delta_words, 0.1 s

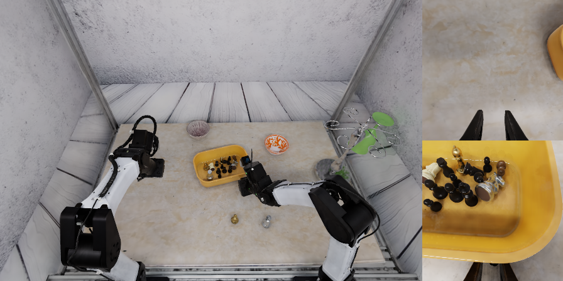R 132 855 511, -23 73 64, 94 1 33, 21. L -223 743 491, 3 91 42, 100 0 -7, 24. Camera 887, -1 76 66, 100 1 0

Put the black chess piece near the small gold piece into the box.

R down 7 tipnear 1 close 5 L right 0 open 1
